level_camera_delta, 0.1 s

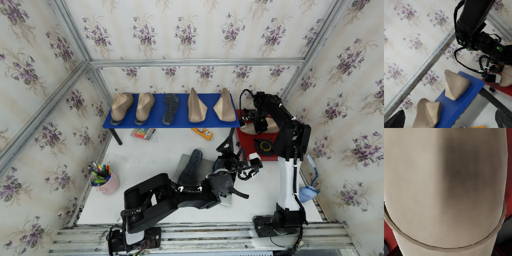R 400 706 603, 21 97 14, -5 -13 99, 76. L 183 516 347, 36 -20 91, 66 75 -10, 94. Camera 789, 1 76 65, 100 -1 0

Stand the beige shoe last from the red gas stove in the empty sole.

R503491497499501500459 L500501499500500500500
